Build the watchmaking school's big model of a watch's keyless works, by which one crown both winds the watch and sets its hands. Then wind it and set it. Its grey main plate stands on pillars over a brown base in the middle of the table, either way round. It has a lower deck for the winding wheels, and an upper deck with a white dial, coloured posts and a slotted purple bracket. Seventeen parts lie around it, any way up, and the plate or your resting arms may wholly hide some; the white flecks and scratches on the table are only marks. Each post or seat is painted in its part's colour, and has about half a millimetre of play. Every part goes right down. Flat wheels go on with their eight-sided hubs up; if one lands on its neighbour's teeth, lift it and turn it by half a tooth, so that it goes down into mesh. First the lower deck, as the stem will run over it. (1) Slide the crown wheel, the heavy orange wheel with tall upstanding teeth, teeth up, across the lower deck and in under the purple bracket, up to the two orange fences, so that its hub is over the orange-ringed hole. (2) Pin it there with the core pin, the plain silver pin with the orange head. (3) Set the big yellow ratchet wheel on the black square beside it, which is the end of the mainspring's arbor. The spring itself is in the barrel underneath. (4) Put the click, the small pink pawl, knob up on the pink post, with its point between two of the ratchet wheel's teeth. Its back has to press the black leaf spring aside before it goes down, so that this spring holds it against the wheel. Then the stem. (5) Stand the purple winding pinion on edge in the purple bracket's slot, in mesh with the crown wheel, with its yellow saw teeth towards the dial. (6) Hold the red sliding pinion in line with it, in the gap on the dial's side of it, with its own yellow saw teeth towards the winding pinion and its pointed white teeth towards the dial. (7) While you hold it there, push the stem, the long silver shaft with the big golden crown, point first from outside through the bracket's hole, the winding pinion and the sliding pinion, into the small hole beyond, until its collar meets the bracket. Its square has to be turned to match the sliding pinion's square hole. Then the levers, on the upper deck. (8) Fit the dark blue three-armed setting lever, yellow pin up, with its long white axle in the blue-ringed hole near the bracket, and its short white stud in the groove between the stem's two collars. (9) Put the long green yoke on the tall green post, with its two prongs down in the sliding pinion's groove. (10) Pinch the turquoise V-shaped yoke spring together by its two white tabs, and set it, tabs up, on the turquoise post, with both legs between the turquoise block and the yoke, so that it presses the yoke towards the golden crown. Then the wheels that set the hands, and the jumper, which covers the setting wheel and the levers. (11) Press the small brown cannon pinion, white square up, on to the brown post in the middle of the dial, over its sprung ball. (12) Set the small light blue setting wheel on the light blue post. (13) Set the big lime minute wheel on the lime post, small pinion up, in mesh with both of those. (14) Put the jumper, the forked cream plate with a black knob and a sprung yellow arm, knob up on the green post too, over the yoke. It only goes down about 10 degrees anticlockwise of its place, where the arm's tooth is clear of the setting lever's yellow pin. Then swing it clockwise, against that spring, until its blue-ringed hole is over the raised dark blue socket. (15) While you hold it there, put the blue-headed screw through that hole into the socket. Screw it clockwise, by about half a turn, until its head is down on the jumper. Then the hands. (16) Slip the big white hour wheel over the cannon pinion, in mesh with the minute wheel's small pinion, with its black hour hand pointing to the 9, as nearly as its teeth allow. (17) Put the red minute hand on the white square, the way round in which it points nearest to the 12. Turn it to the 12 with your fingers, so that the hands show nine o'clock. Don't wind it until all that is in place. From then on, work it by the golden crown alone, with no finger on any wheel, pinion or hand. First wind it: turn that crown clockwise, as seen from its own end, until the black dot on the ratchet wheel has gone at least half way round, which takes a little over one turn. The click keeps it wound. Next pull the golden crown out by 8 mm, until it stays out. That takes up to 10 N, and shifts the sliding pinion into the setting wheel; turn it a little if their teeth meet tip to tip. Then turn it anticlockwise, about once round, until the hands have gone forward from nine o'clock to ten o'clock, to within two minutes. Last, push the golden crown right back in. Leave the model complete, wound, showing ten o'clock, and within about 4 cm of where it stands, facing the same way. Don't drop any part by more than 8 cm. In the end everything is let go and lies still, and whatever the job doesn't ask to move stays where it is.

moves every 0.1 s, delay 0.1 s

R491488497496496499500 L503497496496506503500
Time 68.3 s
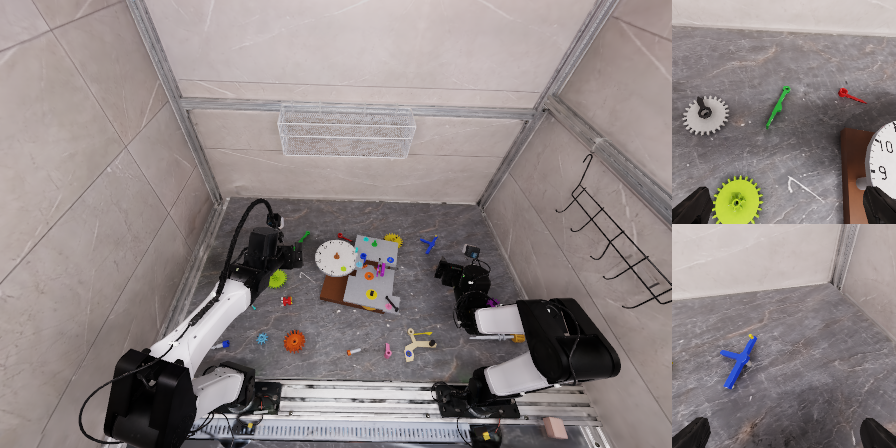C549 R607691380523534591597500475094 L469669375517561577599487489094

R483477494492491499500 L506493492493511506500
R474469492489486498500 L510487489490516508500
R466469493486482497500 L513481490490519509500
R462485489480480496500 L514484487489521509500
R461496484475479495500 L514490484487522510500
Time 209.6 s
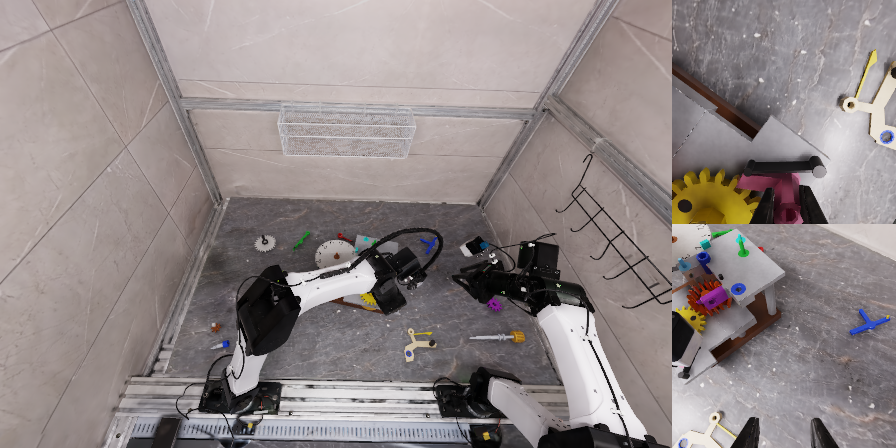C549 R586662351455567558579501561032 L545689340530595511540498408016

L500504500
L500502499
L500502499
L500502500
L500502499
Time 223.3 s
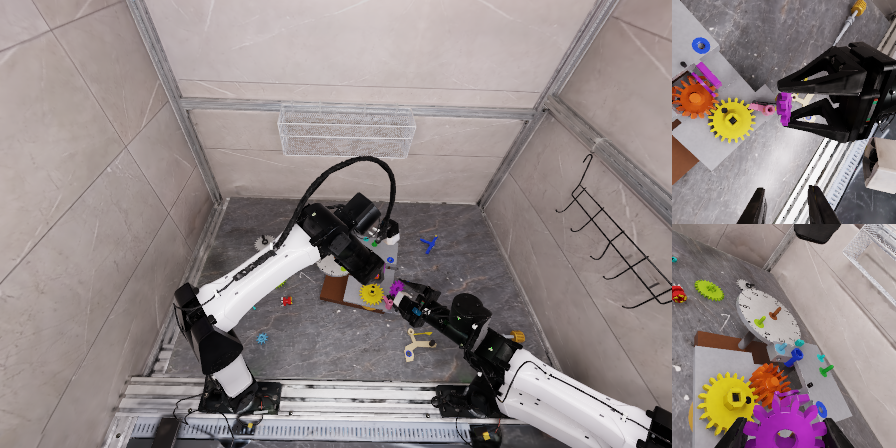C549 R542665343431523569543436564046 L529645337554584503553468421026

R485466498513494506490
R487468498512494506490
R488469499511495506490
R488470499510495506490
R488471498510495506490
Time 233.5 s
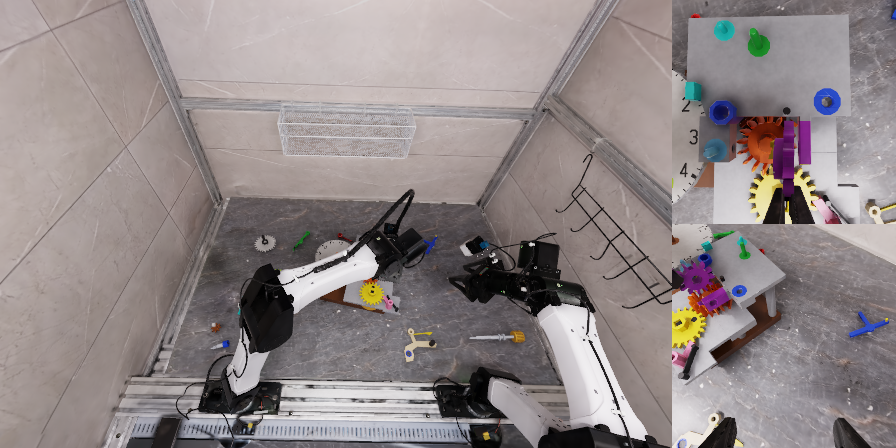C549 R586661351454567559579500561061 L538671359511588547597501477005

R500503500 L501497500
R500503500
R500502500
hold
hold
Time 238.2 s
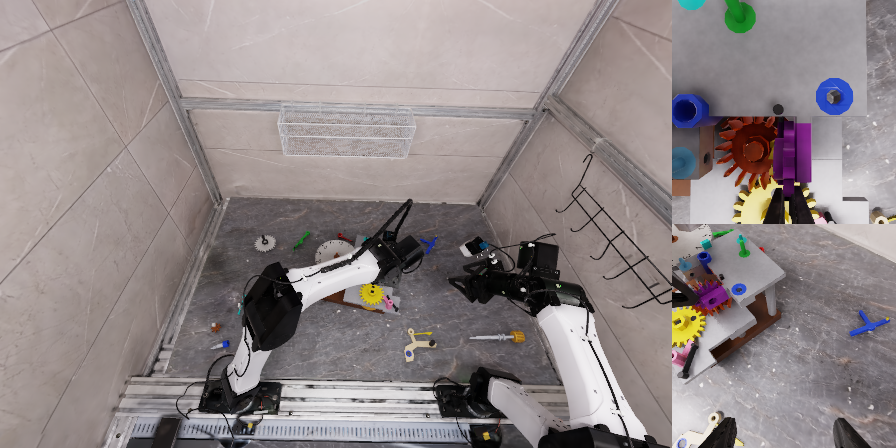C549 R586662351455567559579500561061 L539680359511589544597500477005

L501501498
L501501498
L501501498
hold
hold
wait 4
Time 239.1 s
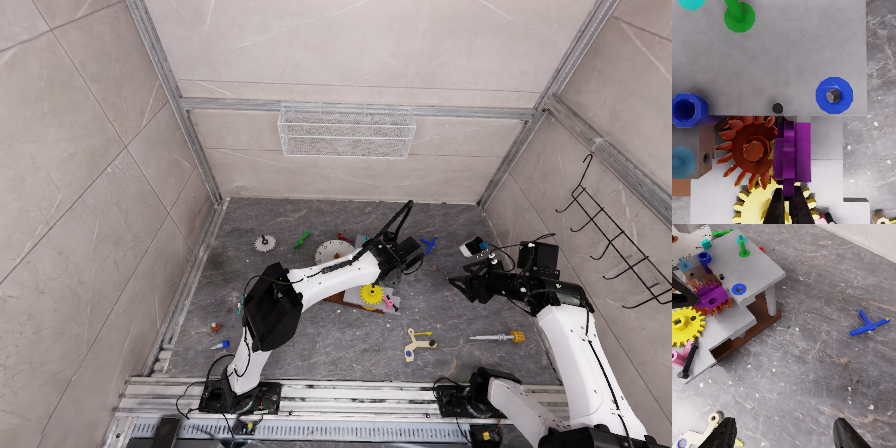C549 R586662351455567559579500561061 L539680359510589545597500477005

hold
R512500497497508500500 L500500499499500500514
R523499494495516499500 L500500499499500500512
R533498490493522499500 L500496499499500500509
R535496487492524499500 L500492499
R536495486492525499500 L500478499
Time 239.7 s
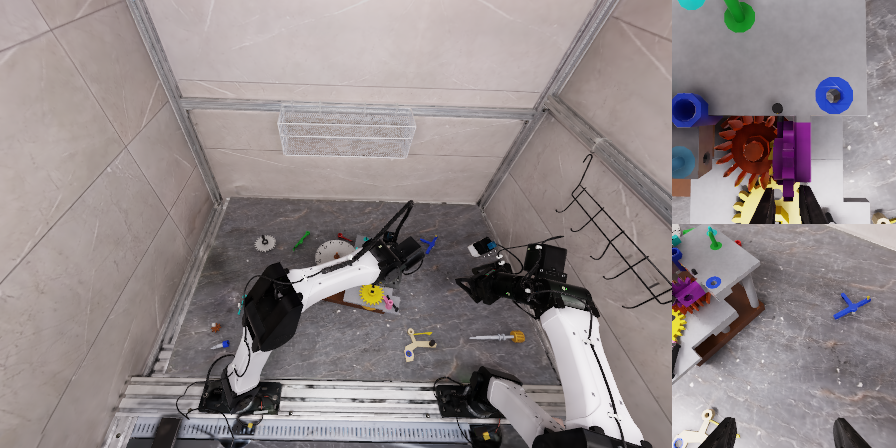C549 R595663349466571562589503545061 L539680359510589545597501477016

R535492486492525499500 L500465499
R535490486493526499500 L509470497501504497500
R536489486493526499500 L515484492502508497500
R536490486493526499500 L525501485503513497518
R535490486493526499500 L536504483505517494518
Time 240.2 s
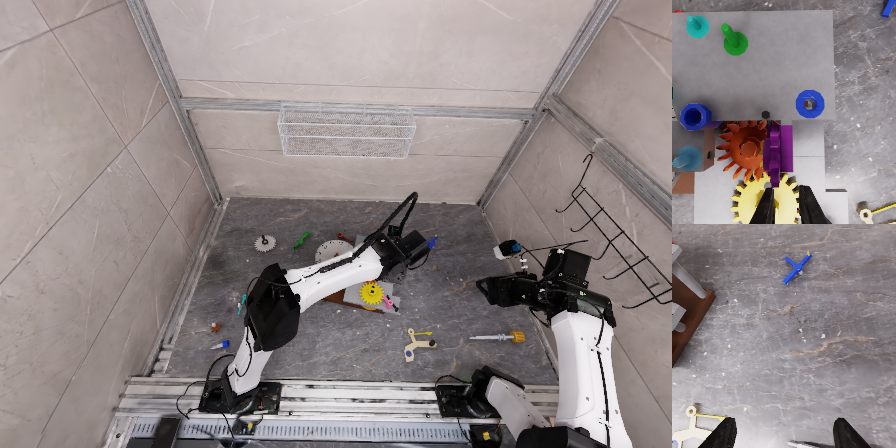C549 R609662344488578562599505513061 L543675358514588546596499473024

R524492489494518499500 L531499489505514493510
R523493490494517499500 L535496492506515491500
R525492489494518499500 L539494494508516489500
R524491490496517498500 L535494495507515490500
R525490490496518498500 L541495490508517490500
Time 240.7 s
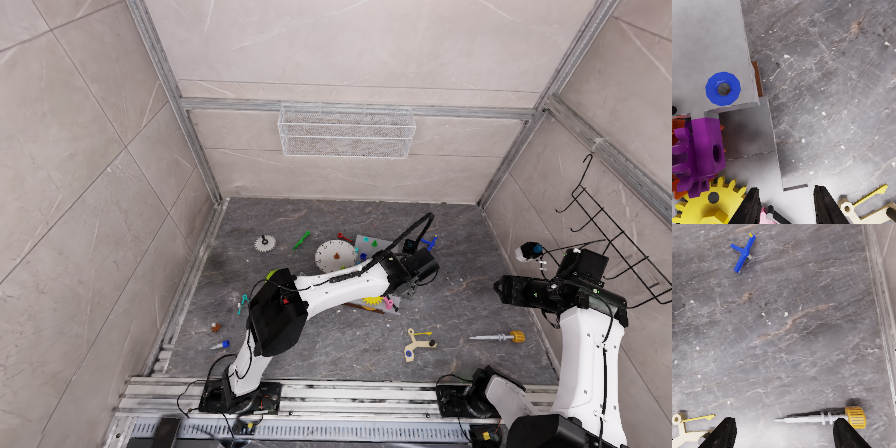C549 R619662341502583556599505488061 L554681352527585546589495456034

R527490489495519498500 L545493490508518489500
R524490491496517498500 L540494493508516490500
R526490490496518498500 L542499491507517490500
R527491489495519498500 L545503491508518490500
R524490490496517498500 L540501492507516491500
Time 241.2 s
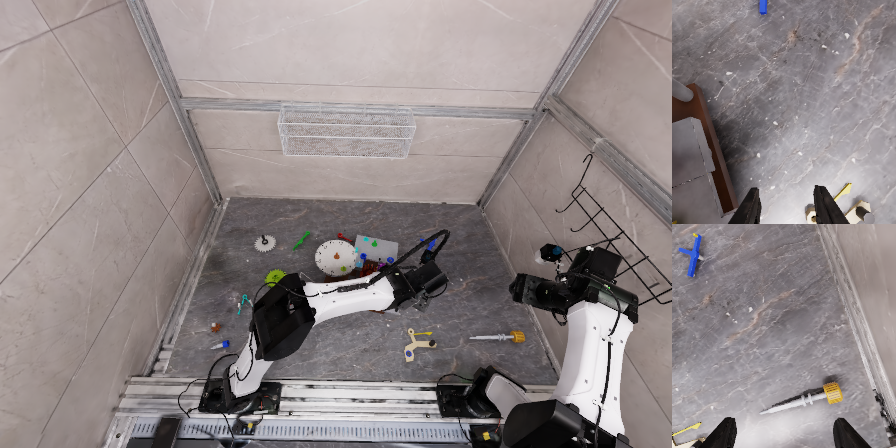C549 R629662337514586549594503467061 L567683347544578545579491439034

R515491493497511498500 L544500490508517490500
R507491495499506498500 L546498489508518489500
R504491496500503498500 L542496491508516490500
R503491498 L543497490508517490500
R502491499 L546497489508518489500
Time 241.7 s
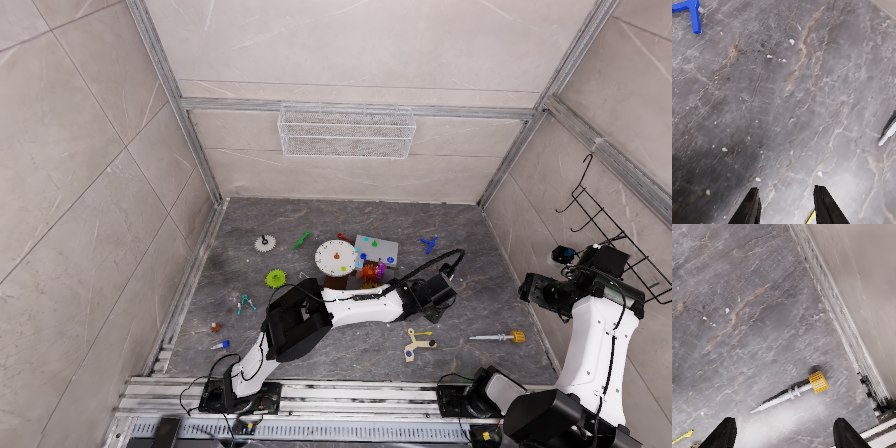C549 R632662336519588544591501458061 L579688342556572540566490425034

R502491499 L542493491508516489500
R502492499 L546491489508518487500
R501496499 L551485489509519485500
L548480491509517485500
L551479489509518485500
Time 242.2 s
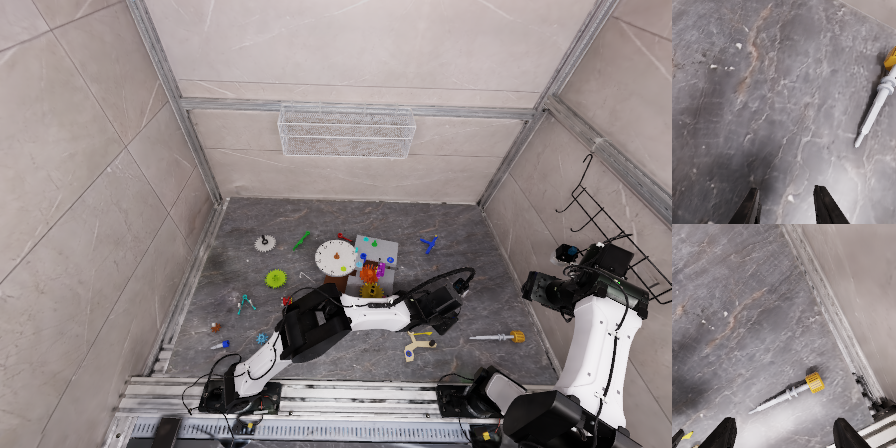C549 R633660336521587545591500458061 L592696336568567531549491413034

L553478487509519484500
L550477488509518485500
L550480486509519485500
L551481485510520485500
L546478488509517485500
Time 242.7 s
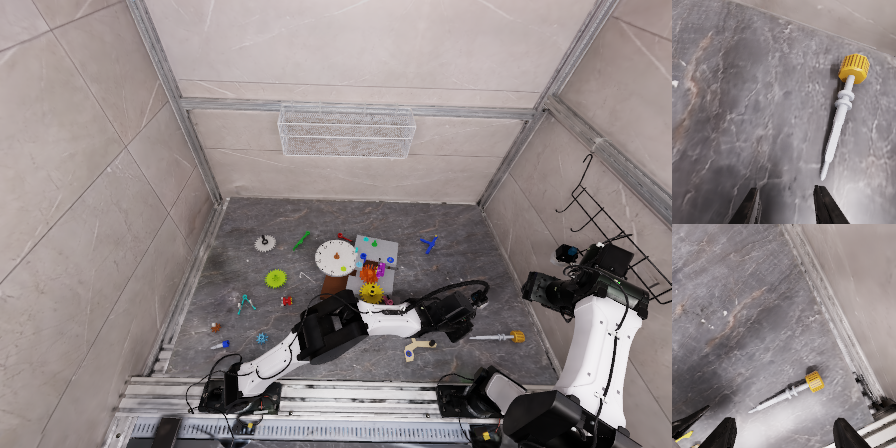C549 R633660336521587545590500457061 L607700331579558520530492405034

L545479487509518485500
L543479487508518485500
L544477487508517485500
L533477489507513487500
L527478489506512488500
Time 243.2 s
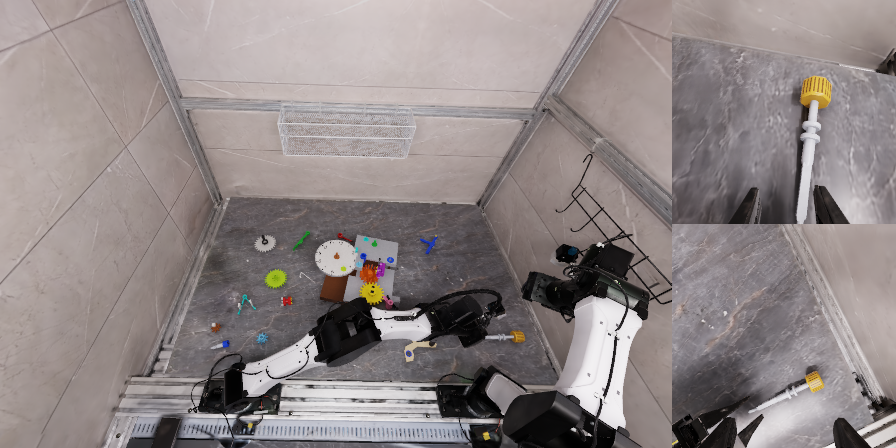C549 R633659336521587545590500457061 L617703328585552510515495401034

L524479491506511489500
L525478493506510488500
L522480494505509489500
L520480494505508490500
L519478494505507490500
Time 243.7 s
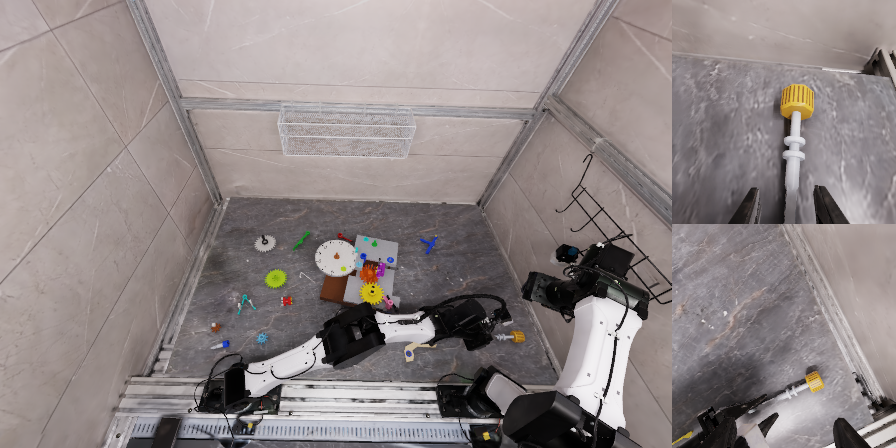C549 R633659336521587545590500457061 L622706326587549505507497400034

L518477494505507490500
L517478494504507490500
L517479495504507491500
L514478496504506492500
L511478496503505492500
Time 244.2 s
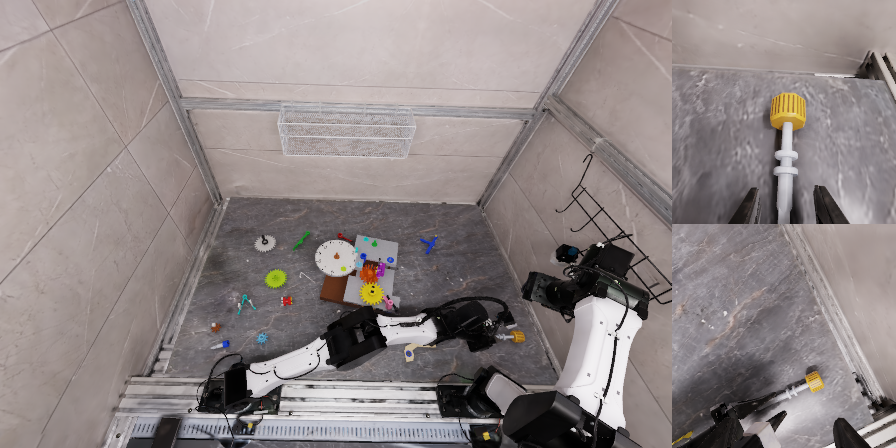C549 R633659336521587545590500457061 L626706325589546502503499400034

L508478497503504493500
L508478497503503494500
L508478497503503494500
L508478498503503494500
L507480498502503494500
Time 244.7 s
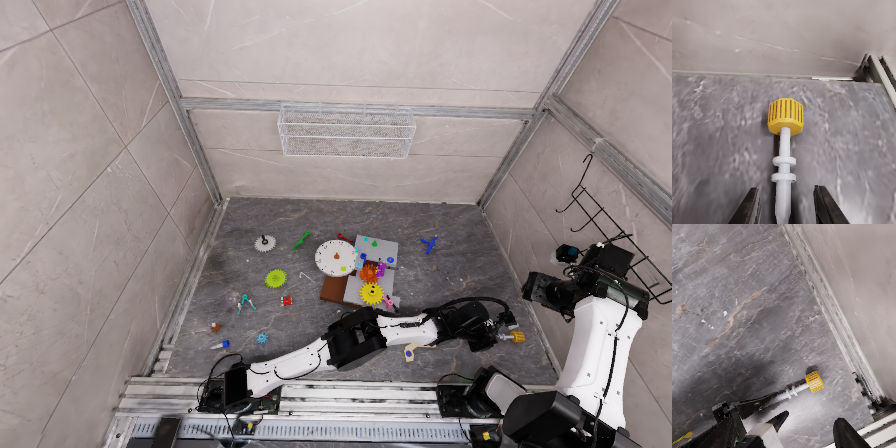C549 R633659336521587545590500457061 L626705324590544501501499400034

L505486498502502495500
L503492499501501497500
L502495500
L501496500
L501496501
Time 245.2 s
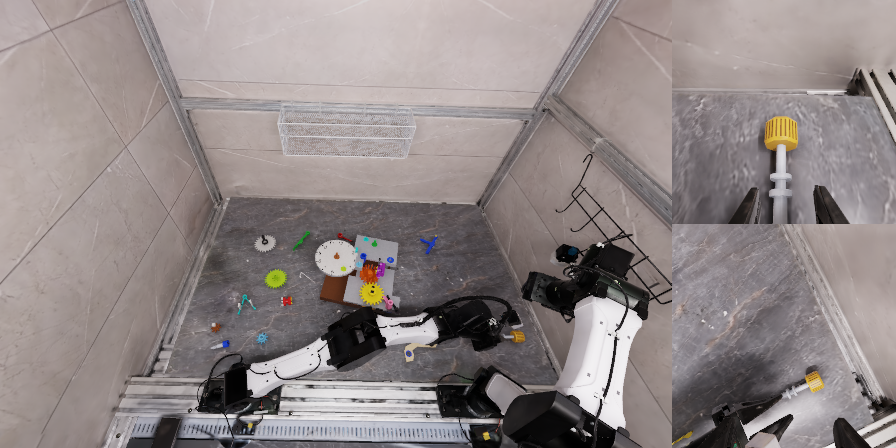C549 R633659336521587545590500457061 L627702324591541500499501400034

L501497501
L500498501
hold
hold
hold
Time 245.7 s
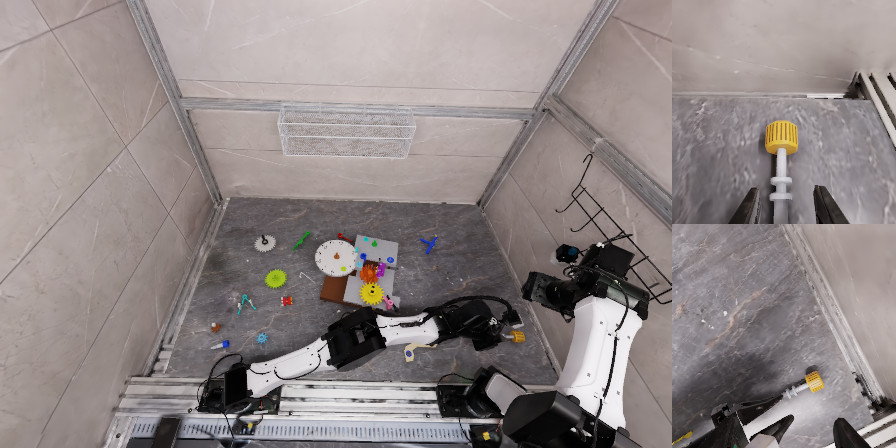C549 R633659336521587545590500457061 L628701324592540500499501400034

hold
L498509504499500501500
L497516508499499502500
L496520510
L496525508499499503500
L497524507499499503500
L497520507
L498516507
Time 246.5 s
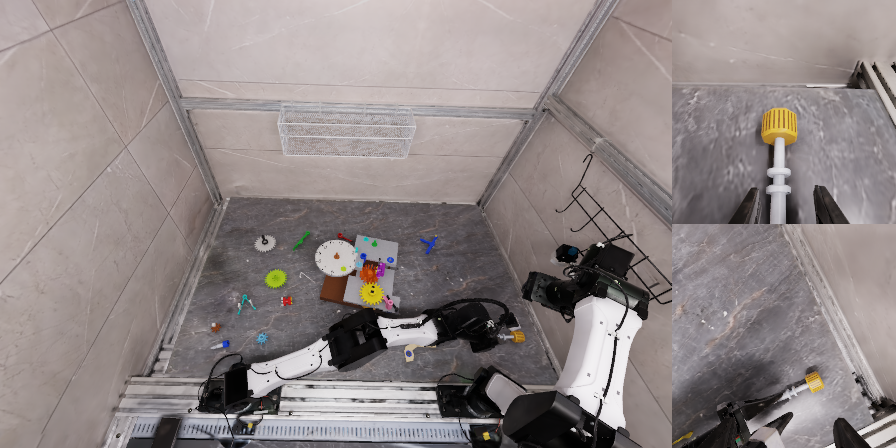C549 R633659336521587545590500457061 L627707323591542499499500400034

L498513507499499501500
L499511508
L499511507500499501500
L499511507
L498511508
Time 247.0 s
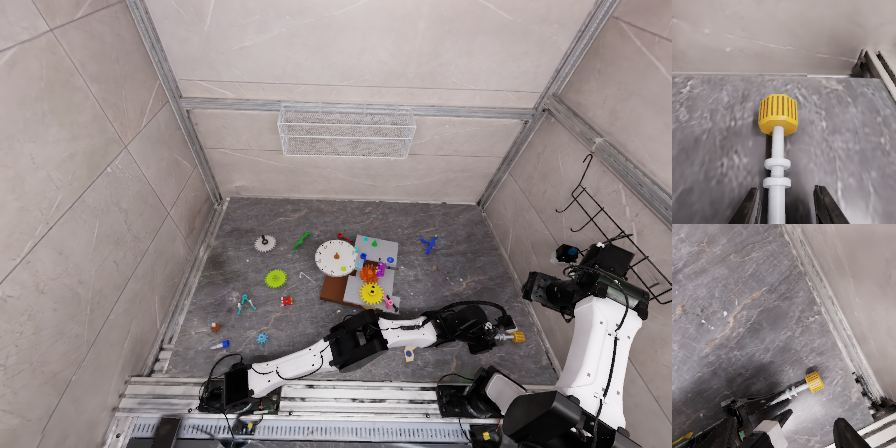C549 R633659336521587545590500457061 L627710323590543499499500400034

L498509507
L498508507
L498506508
L498506507
L498506507
L498506508
L498506507
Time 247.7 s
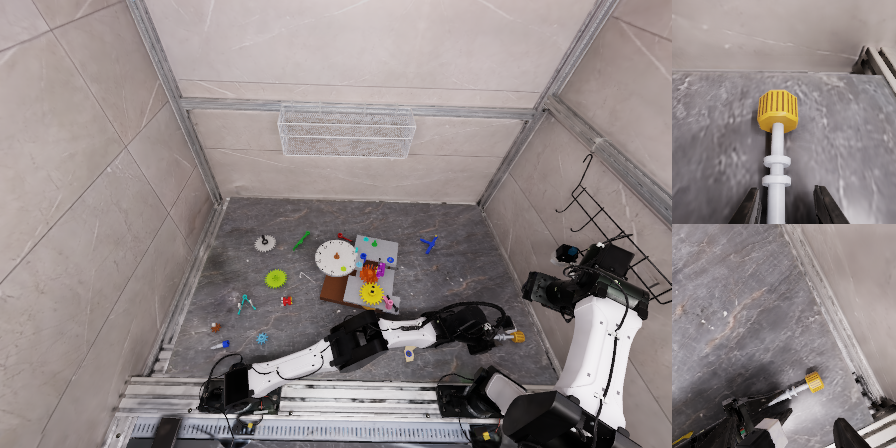C549 R633659336521587545590500457061 L627711324590543499499500400034

L498504506
L499501504
hold
hold
hold
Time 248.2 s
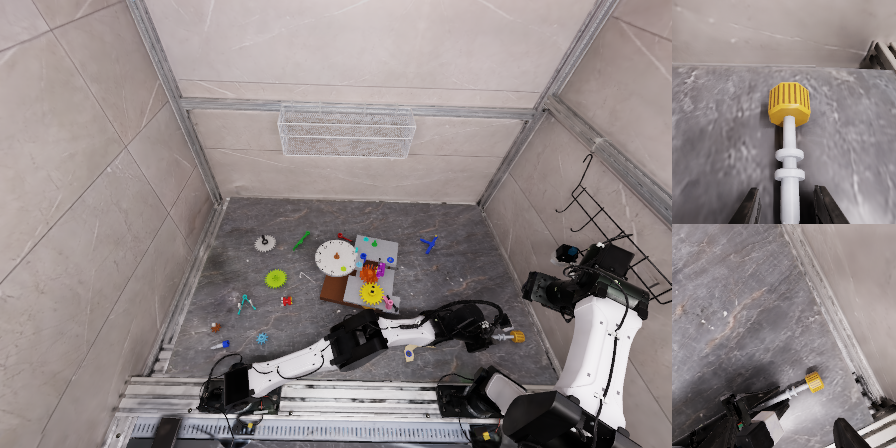C549 R633659336521587545590500457061 L627712326590543500500500400034

hold
hold
R499500500 L500501499500501501466
R498499501 L500501499500501501466
R498499501 L491489498500500501487
L482478497501499502490
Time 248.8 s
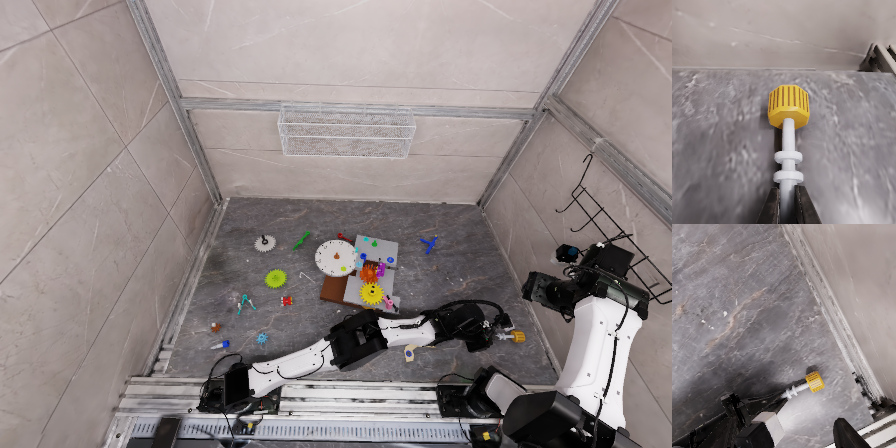C549 R633659336521587545590500457061 L626712325590543500500500400010

L477471497501499502490
L470466498503498501490
L466462499506497499490
L462458500507497497490
L462453502509496495490
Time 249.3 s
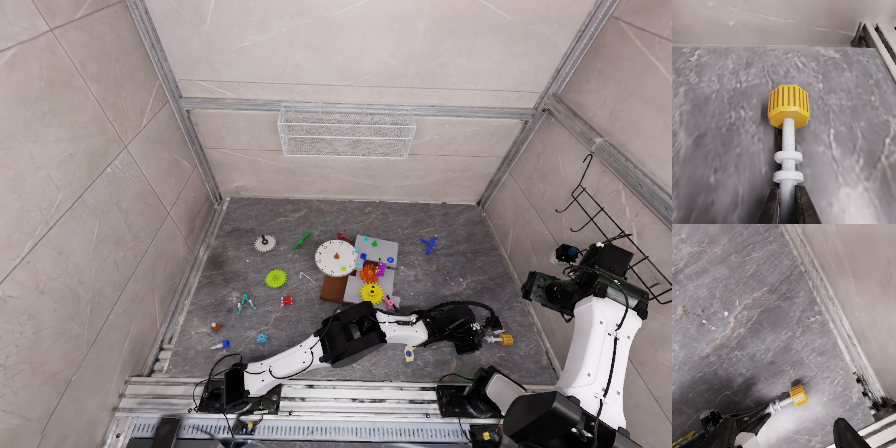C549 R633659336521587545590501457061 L613710323586550501500501400010

L463450504509496493490
L465446505510496491490
R491501499501495502488 L465444506510495490490
R482502498502490504488 L464445506510495490490
R474503497503485505493 L463448506510495491490
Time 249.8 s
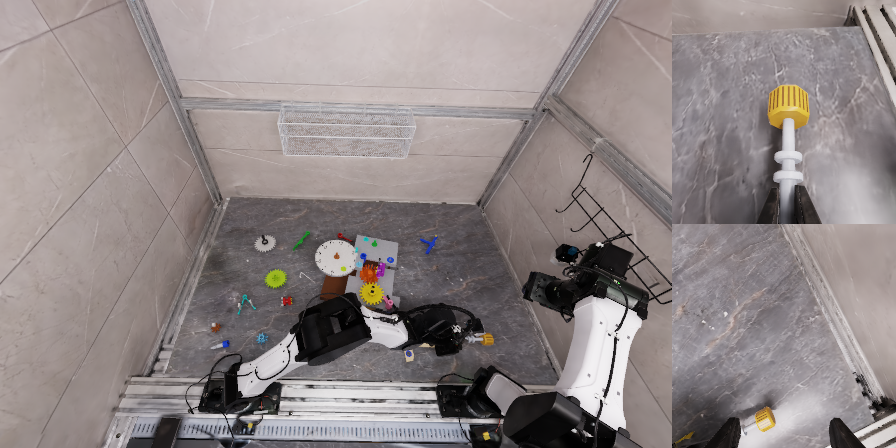C549 R631658336520586547592501460050 L595702321586551507502509400010

R468506496503482507500 L463450506510495491490
R464511496502480508500 L462453505510495492490
R463514496501480509500 L461455505510496493490
R463513497501479509500 L460457504510496493490
R463512497501479509500 L458459504510496493490
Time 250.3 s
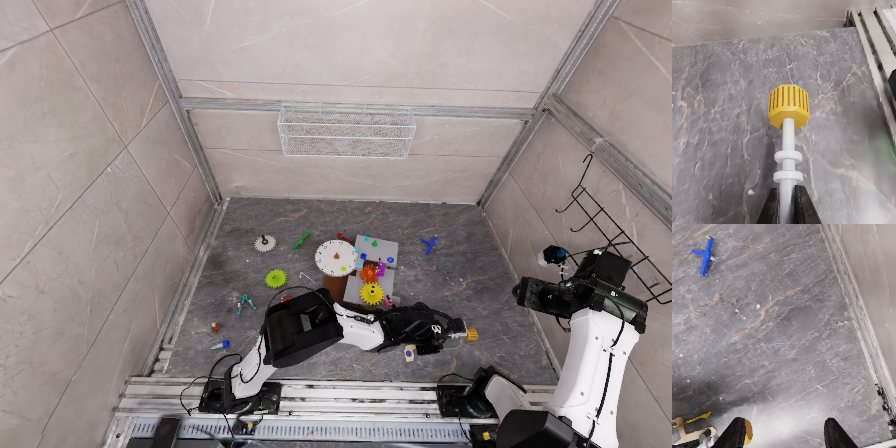C549 R621659335505584554597507479049 L579693321586549513505518402010

R463511496501480509500 L458462503509495493490
R462512496501480510500 L457465502509495494490
R462511495501480510500 L457467501509495494490
R463511495502480510500 L456470501509496494490
R462511495502479510500 L455473502509496495490
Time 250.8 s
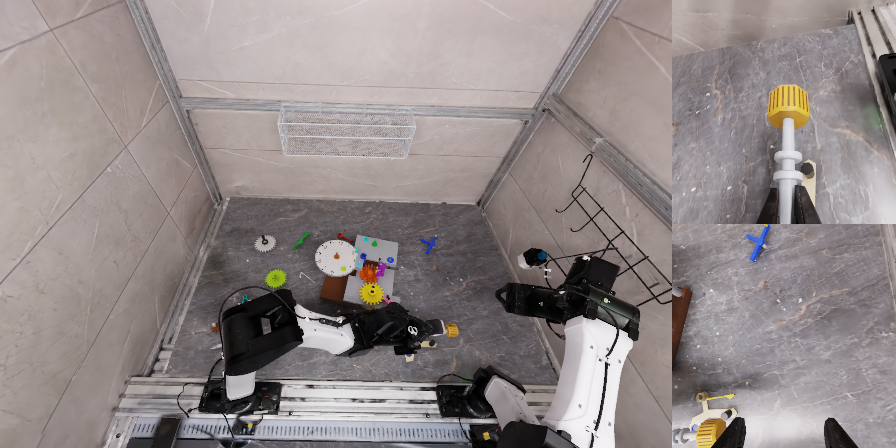C549 R609660334488582557599514500049 L562686320587546520508526404010

R462510494502479510500 L454475502509495495490
R462509494502479510500 L455477502509495495490
R462509494502480510500 L454479501509495496490
R462509494502480510500 L454480502508495496490
R463509494501481511500 L453483501508495497490
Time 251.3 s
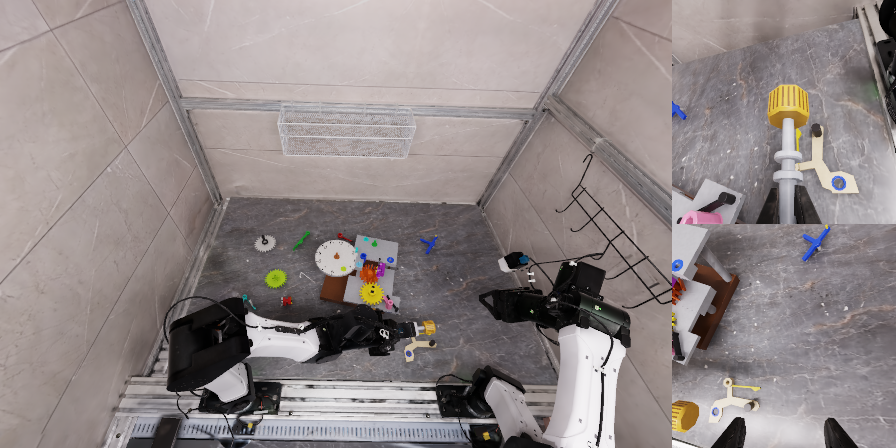C549 R599661333473578557596518522049 L547681319587542526512533406010

R463508493501481511500 L452487500507496498490
R463508493502480511500 L450493499507496500490
R464507493502481510500 L452497499506496502490
R461507493503479511500 L453499498505496502490
R457506494504477511500 L455501497505496503490
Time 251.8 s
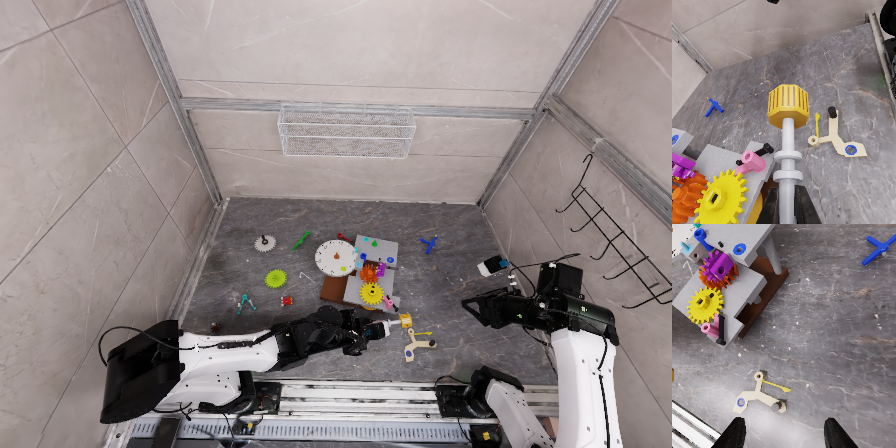C549 R587663332455574550587524543049 L530673319588535533517541410010

R454506494505475512500 L458505497504497504490
R454505494505475513500 L462508496503497504490
R455504494505476513500 L467511497502498505490
R455503495505476513500 L471514495501499505490
R455503495505476513500 L475514495500499505490
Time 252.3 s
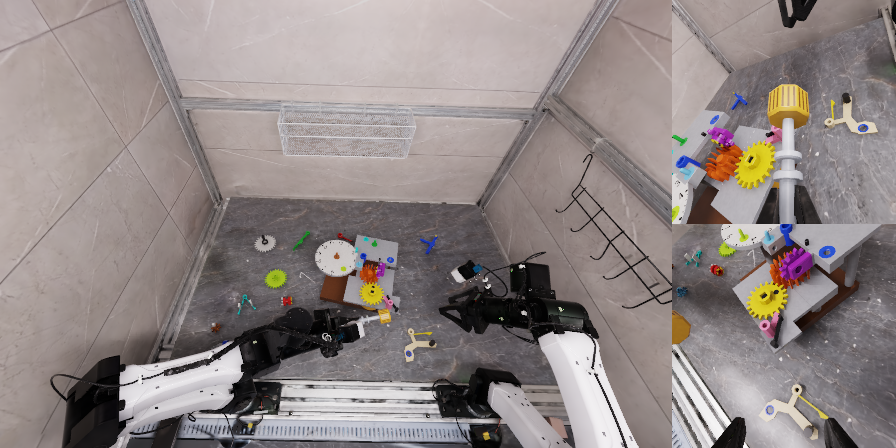C549 R568665329432565535563527573049 L516670320586532539522548415010

R455503495504476513500 L477514494500500504490
R456503495503476513500 L484514495499500504490
R456503495503476513500 L490515496498500503490
R456503495504476513500 L495515496498501503490
R456503494504476513500 L496513497498500502490
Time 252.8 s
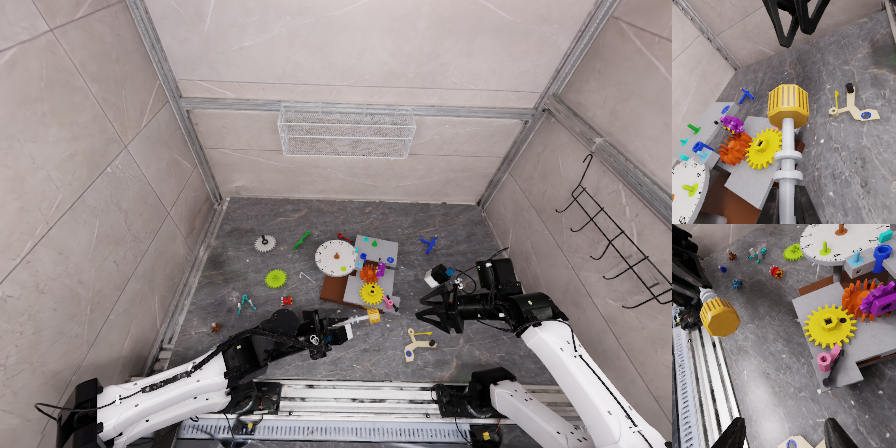C549 R553666327419557516537528589049 L512670319586532540521549415010

R460501493504477513500 L496512497
R465500494503480512500 L496511498
R471501493503482511500 L497509498
R481499493502487509500 L498503499
R484500493502488508500
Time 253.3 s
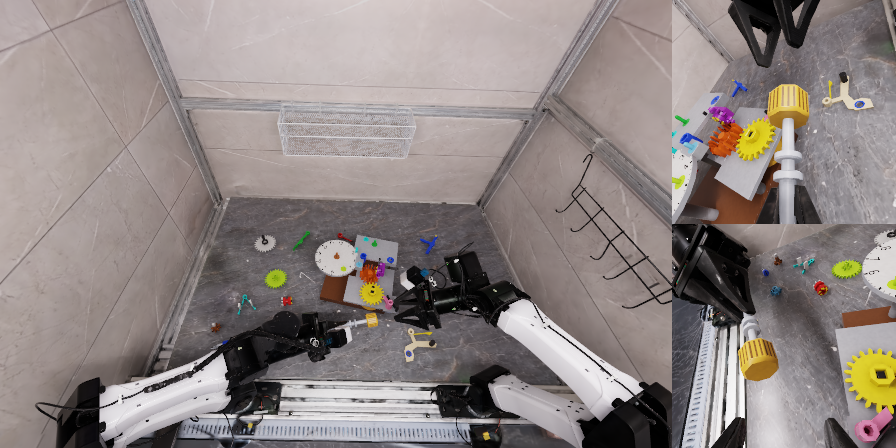C549 R540668327413549498513527595049 L511674318585535539520548415010

R486501493501489507500 L500498500
R486502492500489506500
R487501492500490506500
R488499492500490506500
R489498493500490506500
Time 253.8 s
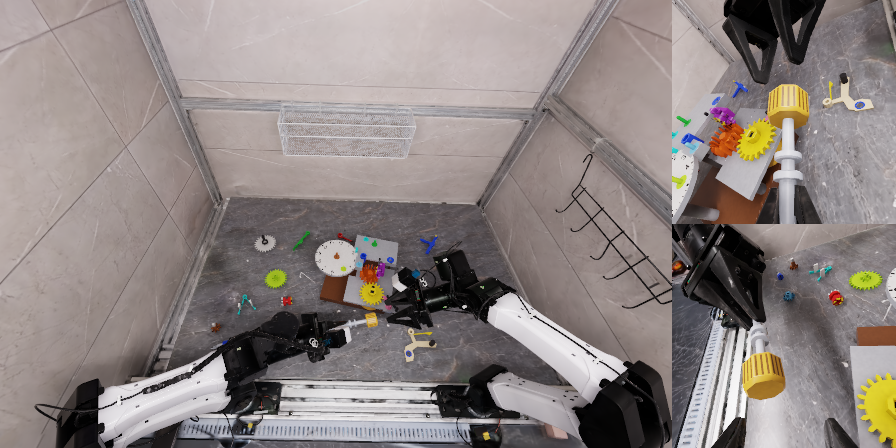C549 R535669326412546491503526597049 L511673318585535540520548415010

R489498493500491506500
R490496494501492506500
R493494495501493505500
R496495496500495505500
R497495496499496504500
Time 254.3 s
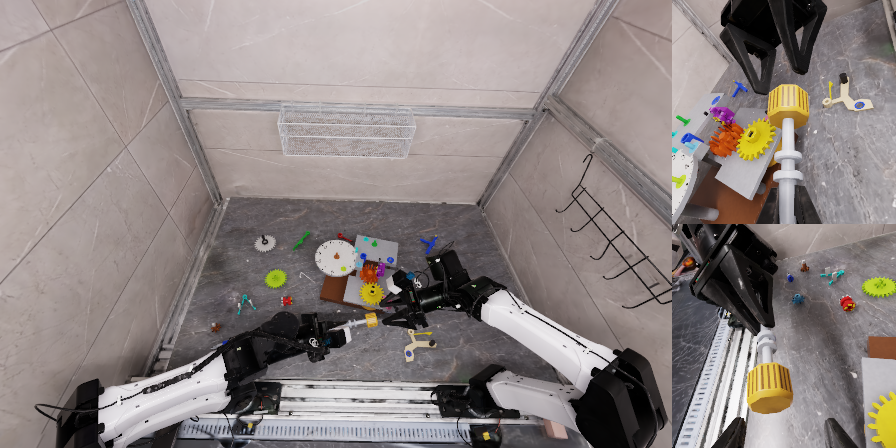C549 R533669325412545487499524597049 L511673318585535540520548415010

R498495495499496504500
R498495495499496504500
R498496496499497503500
R499498497499498502500
hold
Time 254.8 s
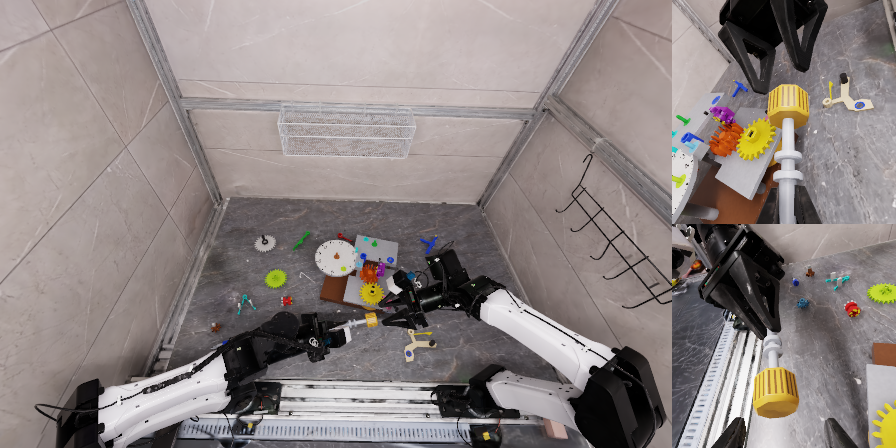C549 R532668324411542484495525597049 L511673318585535540520548415010

hold
hold
hold
hold
R494503498500499499500
R488506496500498498500
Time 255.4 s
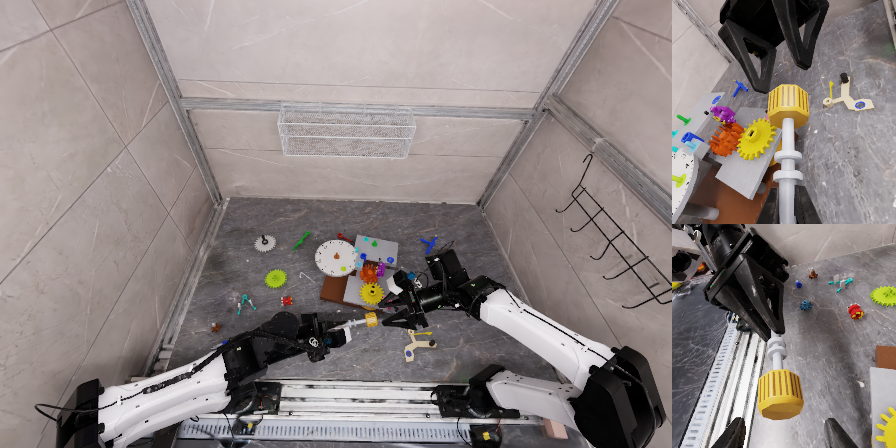C549 R532668324410541484494525597049 L511673319585535540520548415010

R486507496500498497500
R488508499500499496500
R491508502500500496500
R493506504500501496500
R494506504500501496500
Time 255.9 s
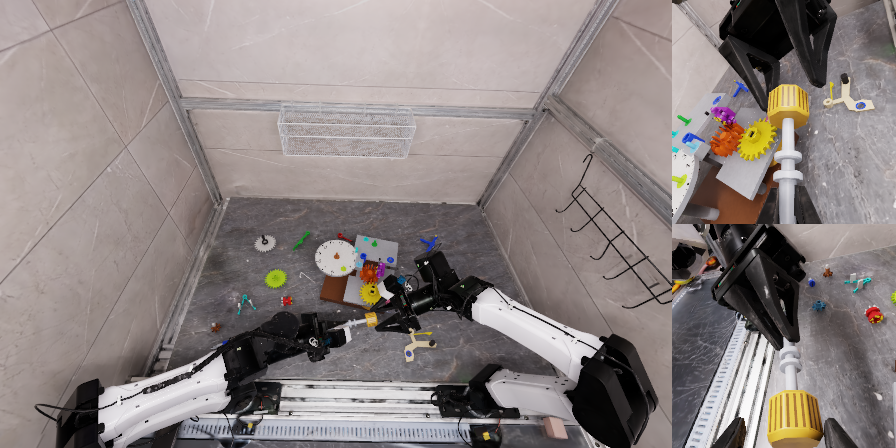C549 R527670321412542477487526596049 L511673319585534540521548415010

R494506503500500496500
R493507503500500496500
R494507502500500496500
R495507502500500496500
R497505503501501497500
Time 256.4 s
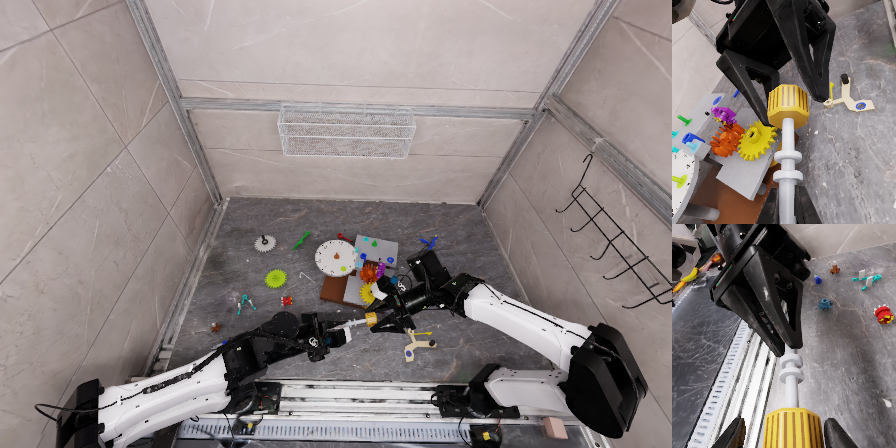C549 R524671320414543473484528595049 L511673319585534540521548415010

R499504503501502497500
R500504503501502497500
R501504503501502497500
R501504503501502497500
R501504503501502497500
R501504503501502498500
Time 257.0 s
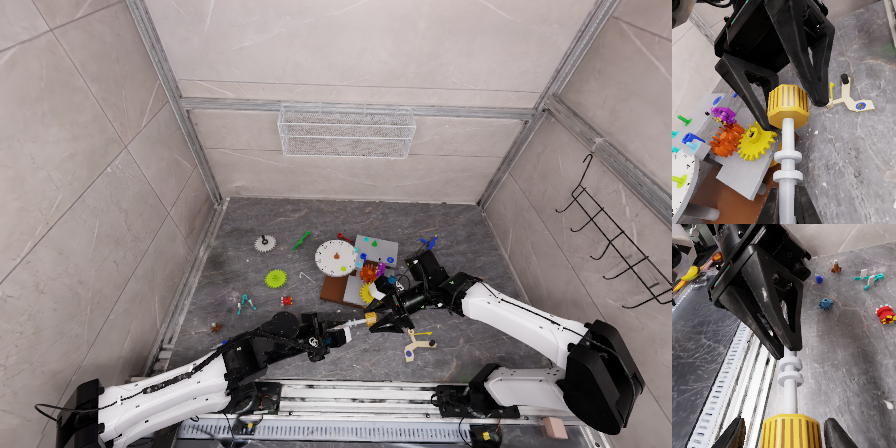C549 R524671321414543473485528595049 L511673319585534540521548415010

R501503502
R500502501
hold
R500501500500500500471
R500500499500500500471
